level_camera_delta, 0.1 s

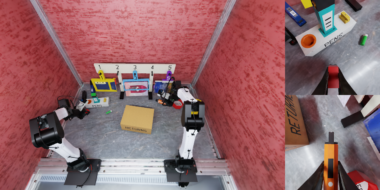R 181 795 564, -44 87 21, 44 1 90, 28. L -445 823 496, 32 77 56, 87 0 -50, 20. Camera 881, 0 77 63, 100 0 0

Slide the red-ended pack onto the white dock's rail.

R479490498504497505472 L506496513497480501480
